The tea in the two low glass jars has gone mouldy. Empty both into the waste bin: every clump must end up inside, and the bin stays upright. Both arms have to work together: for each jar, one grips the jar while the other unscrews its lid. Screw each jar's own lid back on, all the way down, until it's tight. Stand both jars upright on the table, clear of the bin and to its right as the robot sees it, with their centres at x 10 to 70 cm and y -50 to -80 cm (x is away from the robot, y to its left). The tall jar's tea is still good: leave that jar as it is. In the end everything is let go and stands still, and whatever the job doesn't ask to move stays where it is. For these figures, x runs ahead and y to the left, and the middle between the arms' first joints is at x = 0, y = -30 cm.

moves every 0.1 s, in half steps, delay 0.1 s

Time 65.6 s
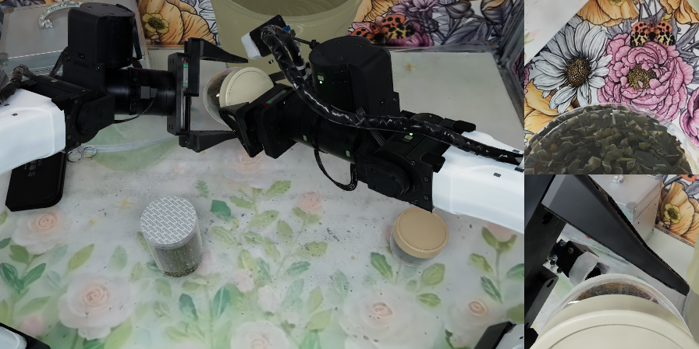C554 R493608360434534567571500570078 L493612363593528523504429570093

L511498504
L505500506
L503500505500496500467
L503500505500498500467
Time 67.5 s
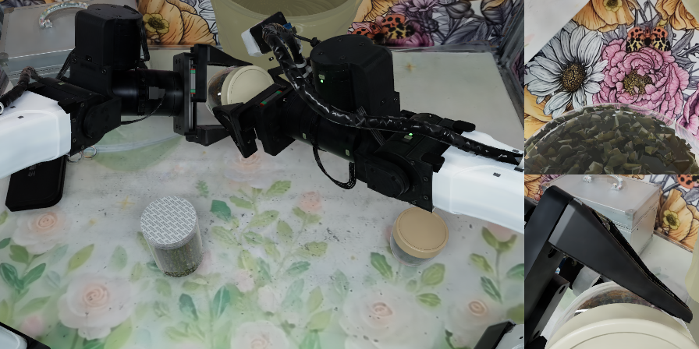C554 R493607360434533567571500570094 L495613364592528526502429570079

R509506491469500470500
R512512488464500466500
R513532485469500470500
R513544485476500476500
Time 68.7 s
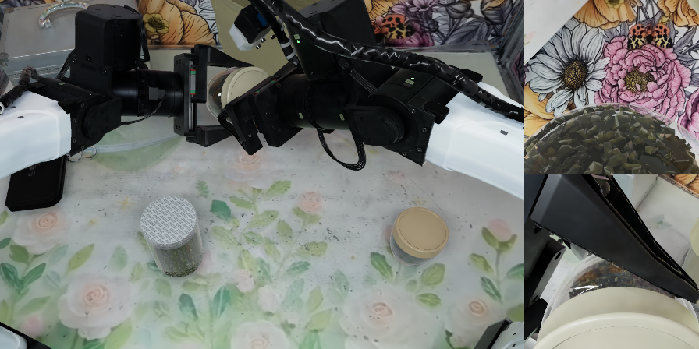C554 R494608358442557559571500570094 L495612364593528525503429570079

R498494501
R500496500
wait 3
R498502505
R496504511
R496504511
R497502508
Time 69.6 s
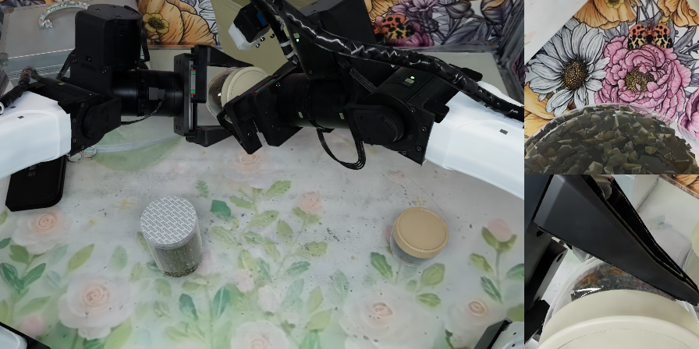C554 R494608358442557558571500571094 L495612364593528525503429570079

R499498507
R498494505
R498494505
R498494505503500503467
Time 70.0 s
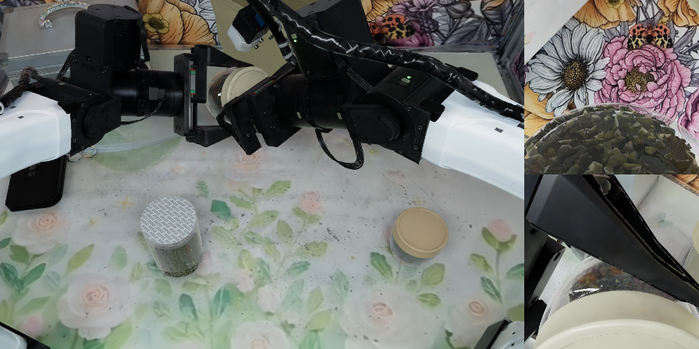C554 R494609359442557558571501571094 L495613364593528525503429570079

R498494505503500503467
R499496503501500502482
R496496502503498501484
R496496502503498501484
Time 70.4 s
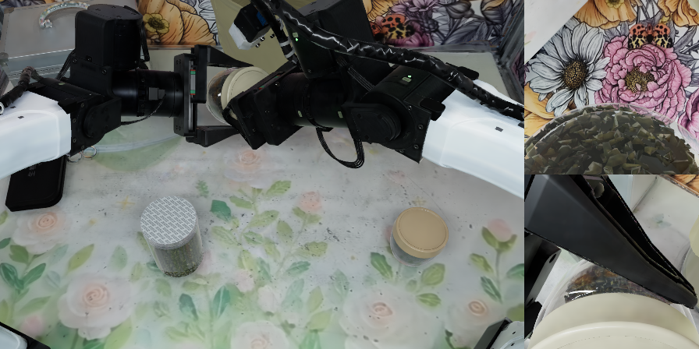C554 R494609359442557558571500570078 L495613364593528525503429570079

R496496502503498501484
R496496502
R496496502
R496496502527476477490
R496498502552452450490
R496498502571434430490
R498498501581422418490
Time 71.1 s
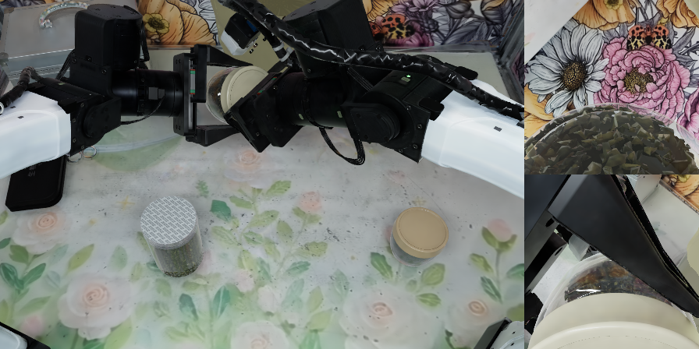C554 R494609360442557559561483577078 L495612364593528525503428570079

R497500499587418411490
R497500499590416408490
R495500498590414408490
R498502501592414407490
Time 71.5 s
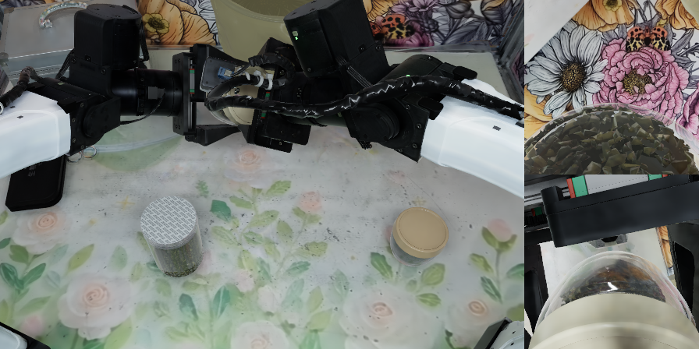C554 R494609360443557559512435575078 L494613364592528526502429570079

R498502501566438432490
R497502499540460457490
R497504497519480478490 L503498497
R499504498508490490490 L503498497
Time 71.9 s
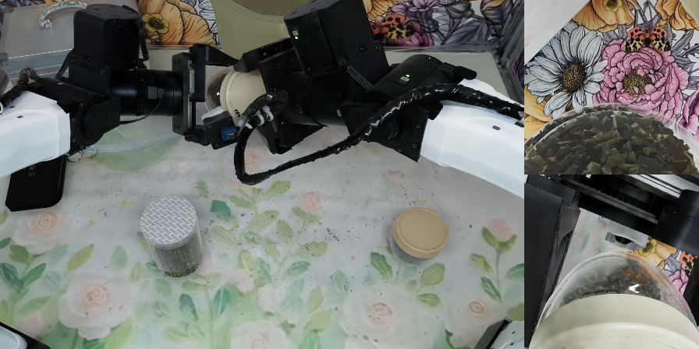C554 R494609360443557559469419549078 L494613364592528526502429570079

R499504498505494496490 L503498497
L503498497
R499504498 L503498497
R498504496
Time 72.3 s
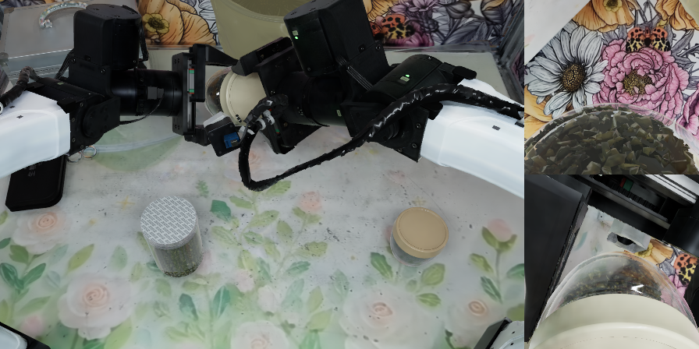C554 R494609360443557559464418545078 L494613364592528526502429570079

R498504496
R499504498
hold
hold
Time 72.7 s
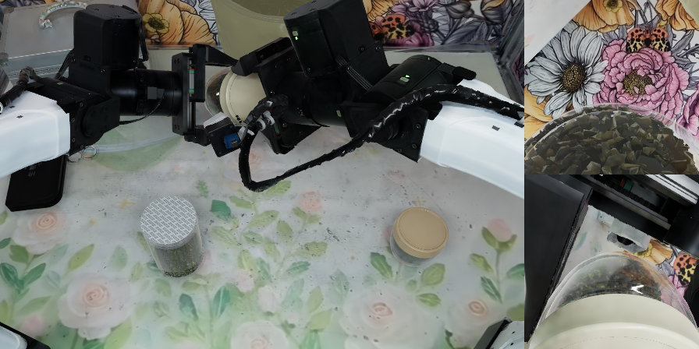C554 R494609360443557559464418545078 L494613364592529526502429570079

L503496497
L503496497
L503496497
R515488484 L503496497
R527474472 L503496497
R543458456 L502496499
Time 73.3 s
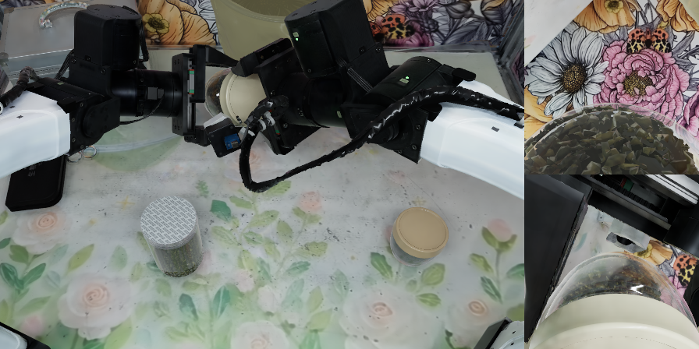C554 R494609360442557559465418545078 L494613364592529525503429570079

R558444445 L497498503
R558444445 L493500510
R552450450 L491504513498492501490
R539482465495504494490 L490476527503486503490
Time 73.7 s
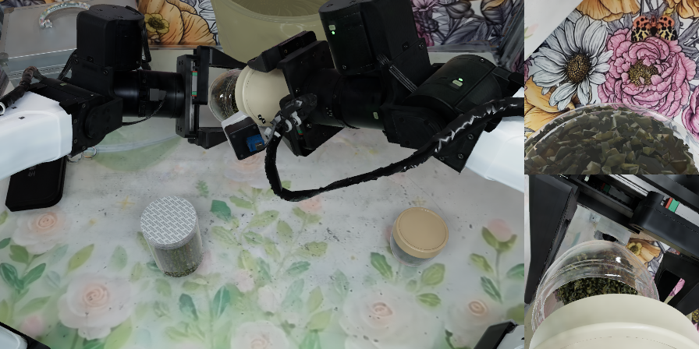C554 R500600353440553559467416542078 L496612362594527522504428569079

R528506480491504489490 L492450539508482503490
R522512490491504489490 L494426549511478504490
R518506492493504490490 L495410555517476503490
R516504492494504492490 L493416556515476504490
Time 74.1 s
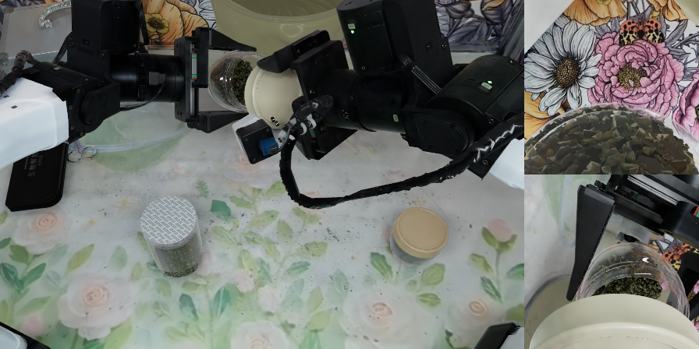C554 R502599351440554559467416543078 L496604366593526528501425566079

R515502493495504494490 L492430554511476506490
R516504497497506493490 L493438556510474508490
R512508497497504493490 L493440561510474508490
R511506499497504495490 L493442561510474508490
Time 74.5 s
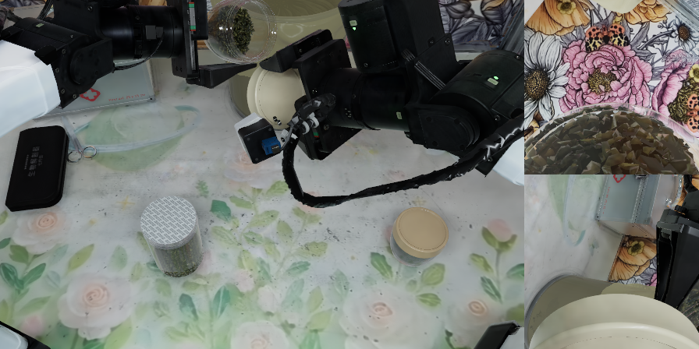C554 R503598350441556558466417545078 L496590373590523538496419559079

R506502499 L492444570512472508490
L494448578514472507490
L495452579515472509490
L495460588515472509490
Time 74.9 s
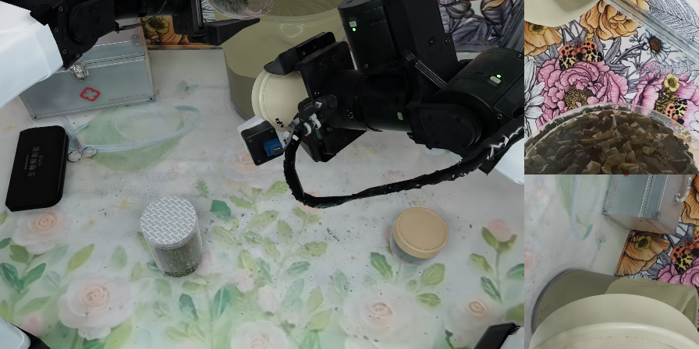C554 R504599350443558558464419546078 L496579382585522547493415552079

L493466594517470508490
L492470596516470506490
L491482601516470506490
L489486606518472505490
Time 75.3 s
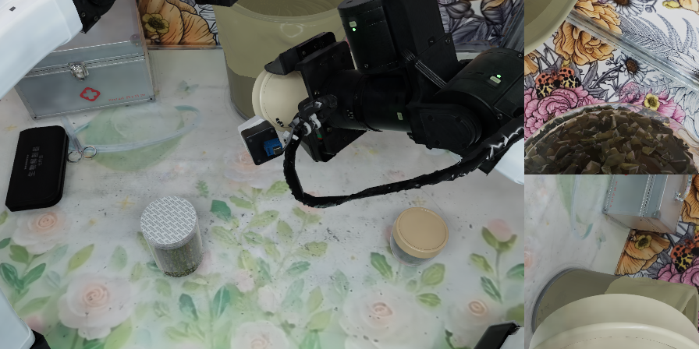C554 R504599350443558559464419546078 L498574394580520557490411544079

L489488604518472505490
L489490606520472504490
L486488608520472504490
L482486603521472503490
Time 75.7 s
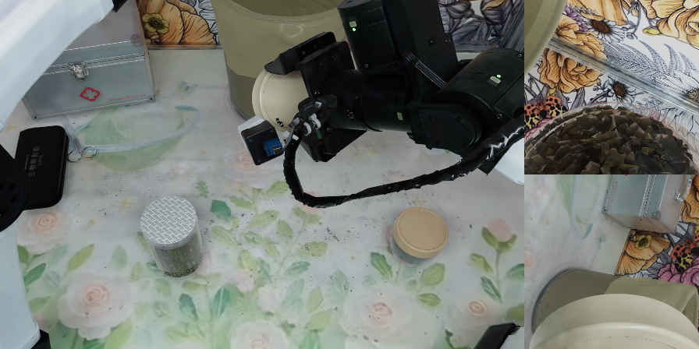C554 R504599350443558559464419546078 L500574408575518564490408538079

L478486581517476503490
L476488568514478502490
L477486559513480500490
L478484558513480500490
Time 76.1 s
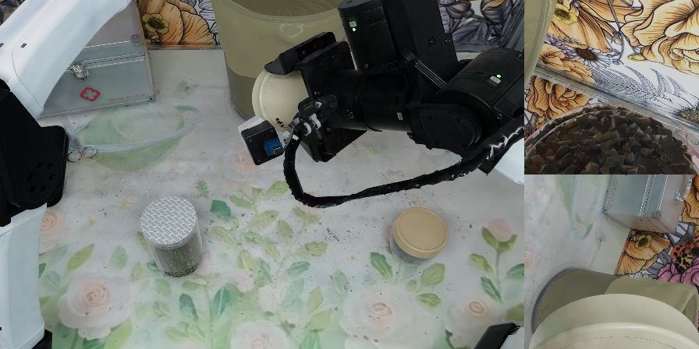C554 R504599350443558559464419546078 L501574418570515570489406531079

L479490554512482501490
L480494551510482502490
L479498545507484501490
L477498541507484501490
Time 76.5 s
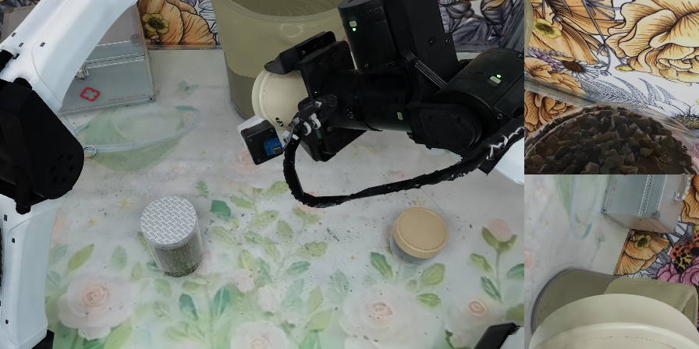C554 R504599350443558559465419546078 L501573424568512573488404526079

L476498540507484501490
L476496540507484501490
L477494537506484499490
L477496531534490535490
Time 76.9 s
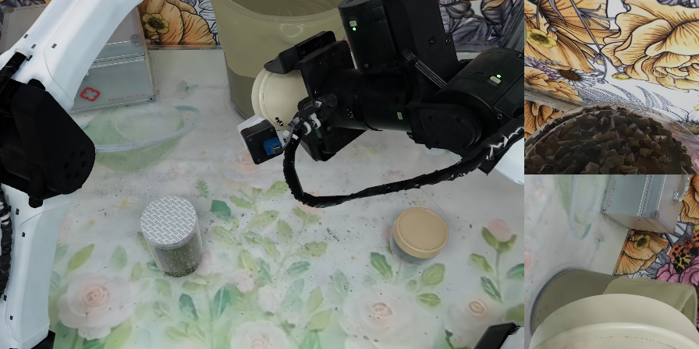C554 R504599350443558559465418546078 L502573427566510574488404524079

L477498526561494571490
L475498522586498601490
L477498522599500615490
L476498520607502622490
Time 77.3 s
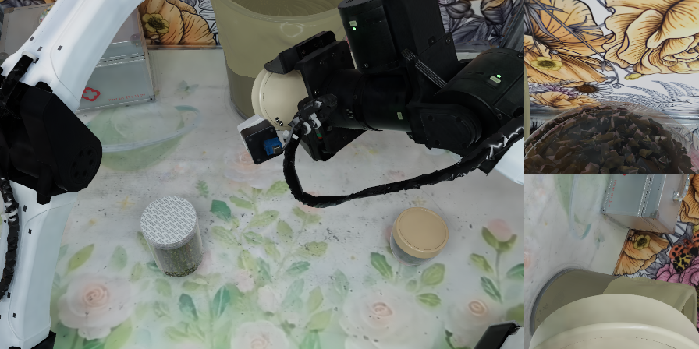C554 R504599350443558559465418546078 L501573428566510575518402498079

L476498520611502625490
L476498520612502629490
L478496519612502629490
L477490517585500593490
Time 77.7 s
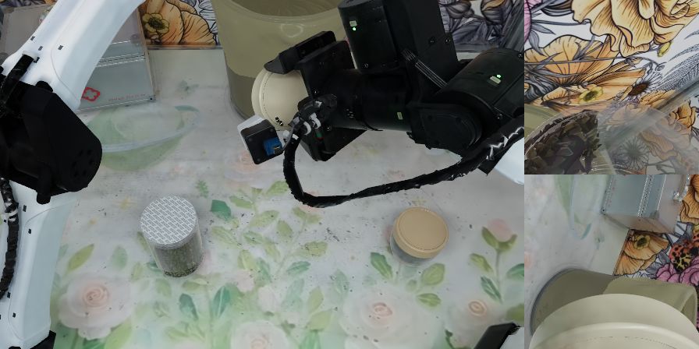C554 R504599350443558559465418546078 L501574429566511575564441452079

L477490517555496558490
L477488517530492528490
L477490517517490514490
L477488517511490506490
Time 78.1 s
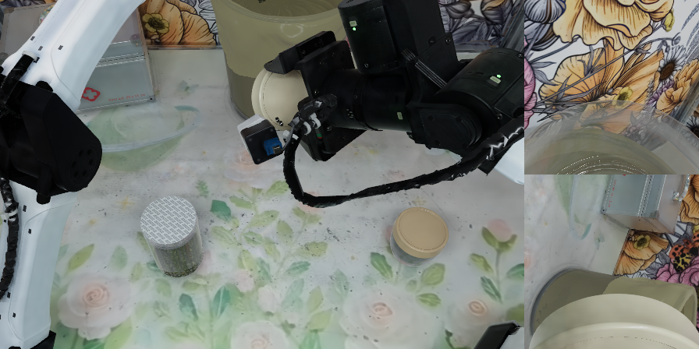C554 R504599350443558559465418546078 L501574429566511574575478437079

L477490517507490501490
L481490515506490499490
L485490511505492497490
L494492507
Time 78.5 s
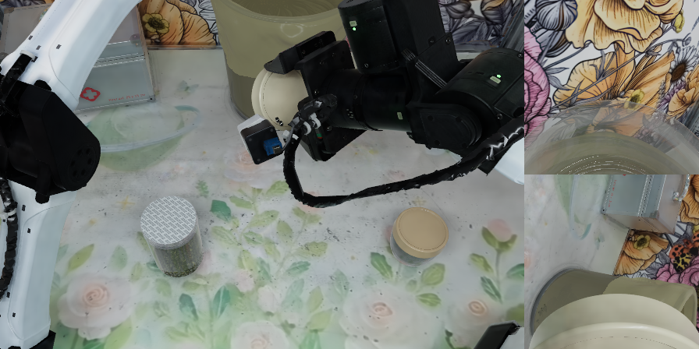C554 R504599350443558559465418546078 L498574431563510577577482439079

hold
L504502498
L504506498
L504506498
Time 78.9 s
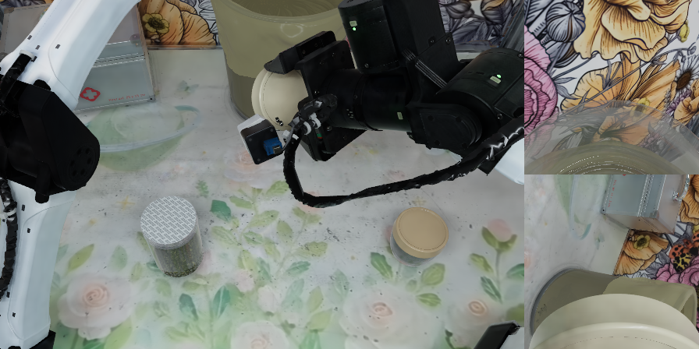C554 R504599350443558559465418546078 L497572431562507578578483440079

L504506498
L503500497
L503500497
L503500497
hold
L501500497470498463490
L499500498440496426490
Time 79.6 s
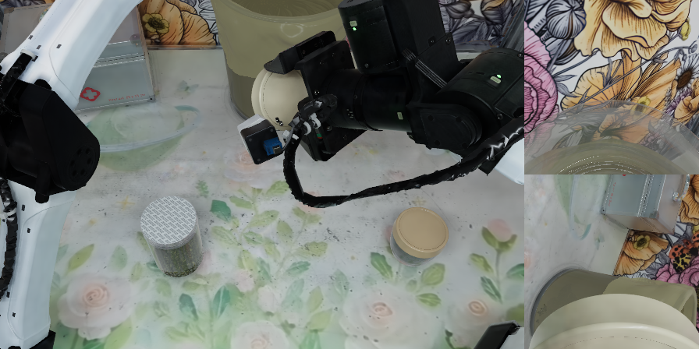C554 R504599350443558559465418546078 L497573432562508578578480441079

L499500498417492397490
L501500497404490383490
L501500497398490375490
L499500498397490371490
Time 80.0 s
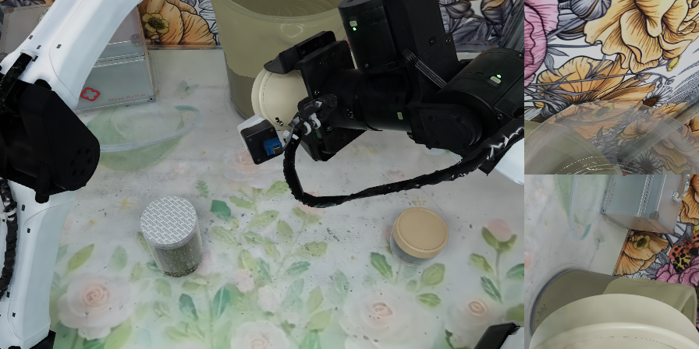C554 R504599350443558559465418546078 L498573431561508579560430461079

L499496498396490370490
L501496497396490370490
L500496467419496405490
L499496436442506441490
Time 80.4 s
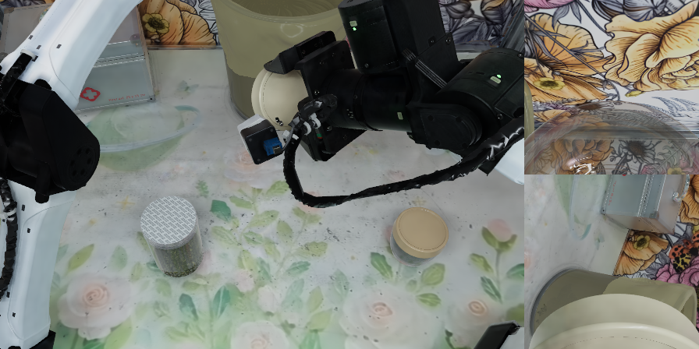C554 R504599350443558559465418546078 L498574431561509579506400507079

L495490412463512468490
L493450395483516477490
L494422386495518480490
L498420386499520483490
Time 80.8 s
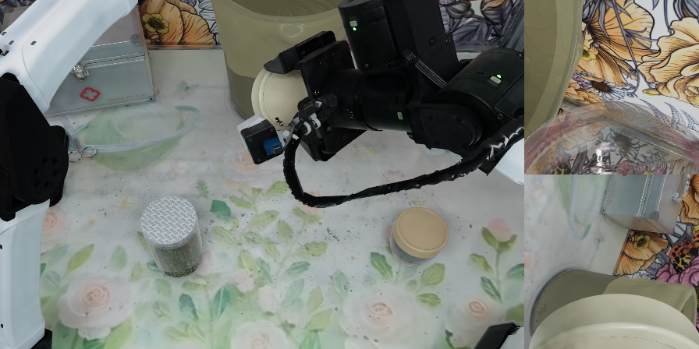C554 R504599350443558559465418546078 L496582421564522574491407535079

L502440389499522487490
L503464393493522490490
L504484399490522492490
L505500401486524493490
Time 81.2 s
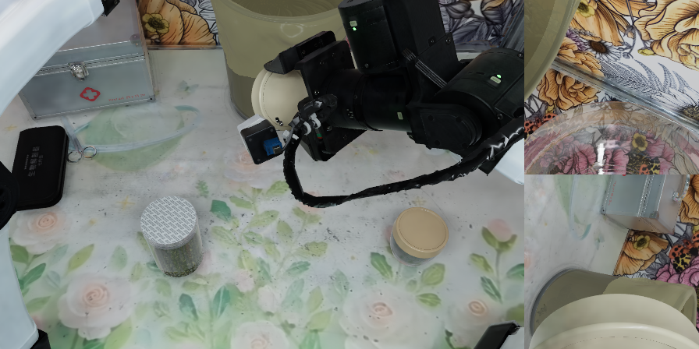C554 R504599350443558559465418546078 L495575405571520568489409539079

L504508399486524493490
L502512400486524493490
L502520404486524493490
L505524410488526492490
